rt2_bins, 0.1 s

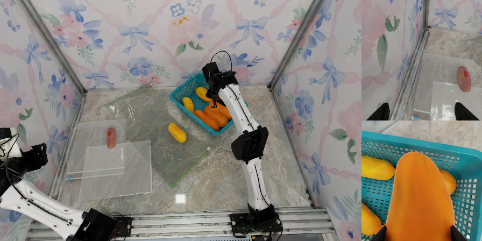R 519 -205 185, 43 -28 -86, -59 -81 -3, 59. L 210 494 318, 82 20 -54, 25 -97 1, 74. Camera -85 -2 918, 55 -1 -84, -3 -100 -1

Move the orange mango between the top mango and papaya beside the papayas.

0 123 124 117 128 134 123 104 128 128 128 128 128 128 50
